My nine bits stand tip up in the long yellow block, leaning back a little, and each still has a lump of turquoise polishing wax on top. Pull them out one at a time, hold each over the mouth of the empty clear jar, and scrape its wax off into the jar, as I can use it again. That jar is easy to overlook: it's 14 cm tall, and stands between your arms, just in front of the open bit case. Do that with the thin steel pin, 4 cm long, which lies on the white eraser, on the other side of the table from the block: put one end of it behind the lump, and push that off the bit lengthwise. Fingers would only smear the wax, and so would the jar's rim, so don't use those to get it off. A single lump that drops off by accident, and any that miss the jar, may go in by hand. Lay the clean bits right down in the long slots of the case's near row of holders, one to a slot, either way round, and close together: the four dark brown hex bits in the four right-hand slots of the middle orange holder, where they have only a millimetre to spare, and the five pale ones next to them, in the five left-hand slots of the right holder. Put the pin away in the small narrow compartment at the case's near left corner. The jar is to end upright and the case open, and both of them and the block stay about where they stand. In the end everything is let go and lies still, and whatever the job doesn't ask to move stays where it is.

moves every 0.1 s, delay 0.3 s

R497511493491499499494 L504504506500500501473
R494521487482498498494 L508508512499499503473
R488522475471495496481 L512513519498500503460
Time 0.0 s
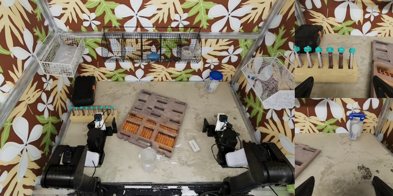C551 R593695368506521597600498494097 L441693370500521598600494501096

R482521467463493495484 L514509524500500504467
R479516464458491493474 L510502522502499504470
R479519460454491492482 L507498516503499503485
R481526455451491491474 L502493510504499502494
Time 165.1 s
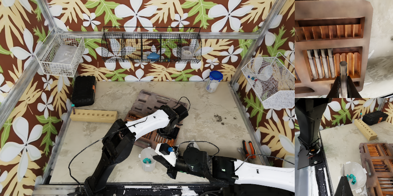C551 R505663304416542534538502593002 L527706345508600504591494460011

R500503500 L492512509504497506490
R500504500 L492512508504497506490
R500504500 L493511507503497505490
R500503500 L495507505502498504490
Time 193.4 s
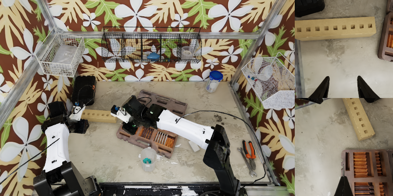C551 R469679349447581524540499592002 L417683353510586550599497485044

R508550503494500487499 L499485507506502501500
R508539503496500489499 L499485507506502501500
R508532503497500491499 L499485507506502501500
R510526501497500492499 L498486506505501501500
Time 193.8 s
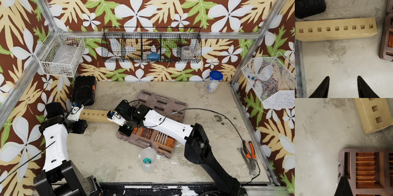C551 R466696352459589517539501592002 L416683353511585551599497484044

R510523500497500492499 L498489505504501501500
R510522499497500492499 L499493502
R510522499497500492499 L500497500
R511523498497500492499
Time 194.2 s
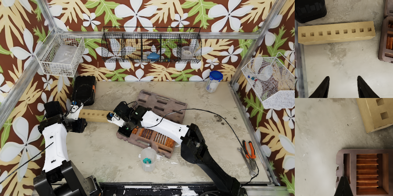C551 R465700353461590516539500592002 L416681355512583554598497483044

R511523498497500492499
R510521498497500493499
R508514499498500495499
R504505500
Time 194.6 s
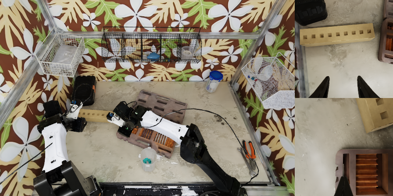C551 R466701353462591516539500592002 L416680355512583555598498482044

hold
R499497500
R499497500
R498497500
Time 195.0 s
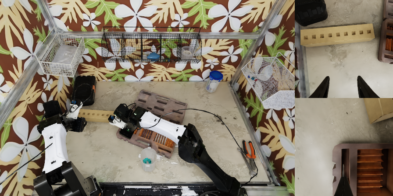C551 R468706353468594514539500592002 L416679355512582556598498482044

R499497500
R499497500
R498498500
R499498500
R499498500
R499498500
R497501502501500502499
R496505504502500503499
R497511505502500503499
R500515504
R501511504
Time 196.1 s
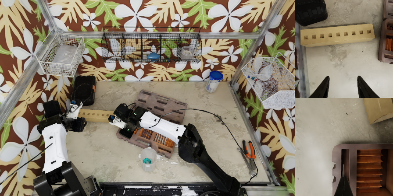C551 R468706353467593514539500592002 L416679355512582556598498482044

R501506504502500502499
R501499504502500503499
R500493503502500503499
R500490503502500503499
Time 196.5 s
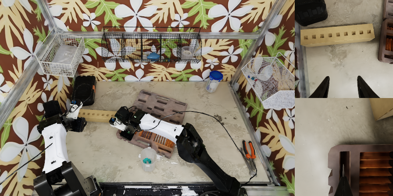C551 R468713353467593514539500592002 L416679355512582556598498482044

R500488503502500502499
R500488503502500502514
R500488503502500502508
R499488503502500502506
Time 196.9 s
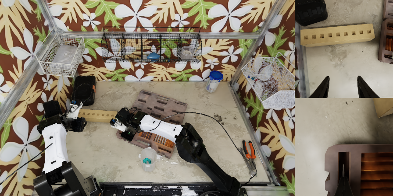C551 R468715353467593514539500592002 L416679355512582556598498482044

R499488502502500502506
R499489502502500502506
R499489502501500502506
R499489502501500502506
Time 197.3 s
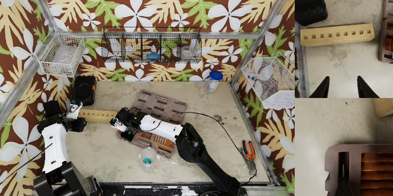C551 R468715353467593514538500592002 L416679355512582555598498482044

R504481500501500501512
R508474498501500501512
R515460495500500501525
R519450493500501500525
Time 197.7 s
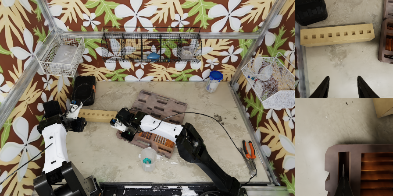C551 R468715353467593514538500592002 L416679355512582555598498482044

R519451494500502500533
R518458496500502500532
R514473498500502500535
R510484499500502499534
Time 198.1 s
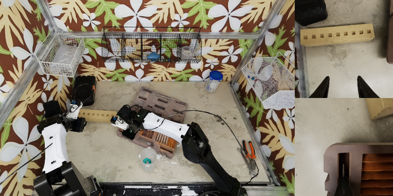C551 R471704351465593515537499593003 L416679355512582555598498482044

R506493500499501499534
R504497501499501499534
R504498501499502499534
R503498502500502499534
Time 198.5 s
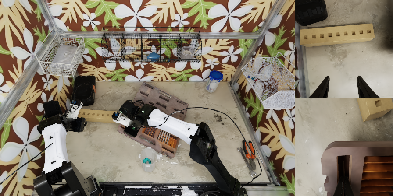C551 R474695350464592516537499593004 L416679355512582555598498482044

R502497503500502500534
R502497503500502500534
R502497503500502500534
R502497503500502500534
R502497503500502500534
R502497503500502500534
R501498503500502500534
R500498502500502500534
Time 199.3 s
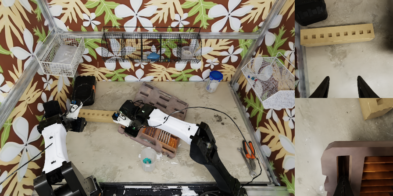C551 R475695350465592515537499593004 L416679355512582555598498482044

R499499501500501500534
R499501501500501500534
R498502501501501500534
R498502501501500500534
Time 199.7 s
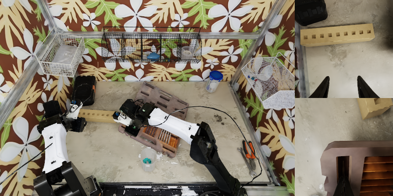C551 R476694350465593515538500593005 L416679355512582555598498482044

R498502501501500500534
R498502501501500500534
R498502500501500500534
R498502500501500500534
R499502500500500500534
R499502499500500500534
R499502499500499500534
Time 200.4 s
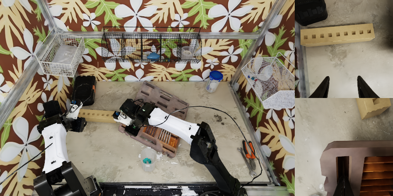C551 R476694351465592515538499592005 L416679355512582555598498482044

R499502499500499500534
R496507500500499500534
R493512502500499501534
R490519503500499501534
R487526504500499501534
R484534504500498501534
R482541504499498500534
R481544503498497500534
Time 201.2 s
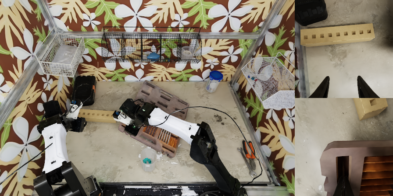C551 R476694352465592517540498592005 L416679355512582555598498482044

R482544502498497500533
R484538500498497500533
R486532499498497500533
R487526499498498501533
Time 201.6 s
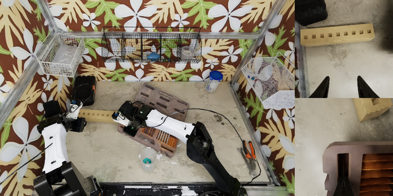C551 R473701354465592518540497591005 L416679355512582555598498482044

R488523499499498501533
R488521498499498501533
R489520498499498501533
R489519498499497501533
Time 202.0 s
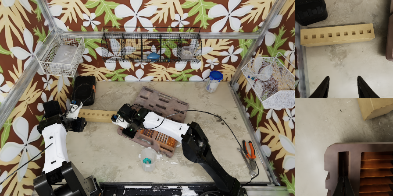C551 R471707354466592517540498591005 L416679355512582555598498482044

R490518498498497501533
R490516497498497501533
R490515497498497501533
R490514496499497501532
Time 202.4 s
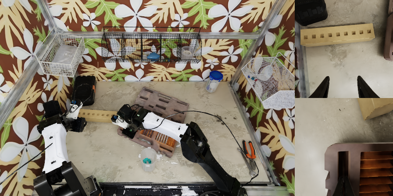C551 R471708355466592518541497591006 L416679355512582555598498482044

R490513496499497501532
R491511497499497501532
R493506498499498502532
R494500498499498502532
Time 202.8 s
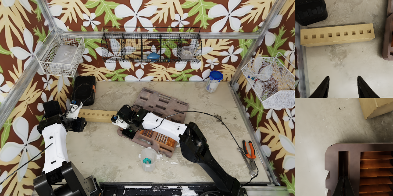C551 R471710355467593517541497591006 L416679355512582555598498482044

R495496498500498502532
R495495498500498502532
R496496498500498502532
R496496498500498502532
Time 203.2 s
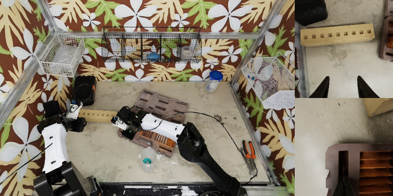C551 R470713355468593517541498591006 L416679355512582555598498482044

R496496498500498502532
R496496498500498502532
R496496498500498502532
R496496498500499502532
R496497498500499502532
R497497499500499502532
R497497499500499502532
R498497499500500501532
R499497500500500501532
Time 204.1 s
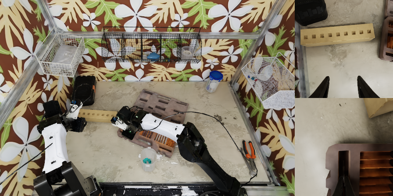C551 R470713355467593516540498592006 L416679355512582555598498482044

R499498500500500501532
R499498500500500500532
R499498500500500500532
R499498500500500500532
R500498500500500500532
R500499499500500500532
R501500499500500500532
R501500499500500500532
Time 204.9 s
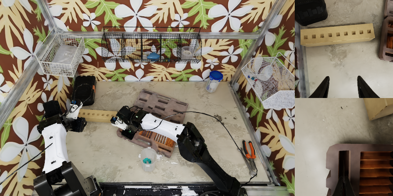C551 R469713355466593516539499592006 L416679355512582555598498482044

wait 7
R504493498
R507487497
R511478495500501499500
R514471494
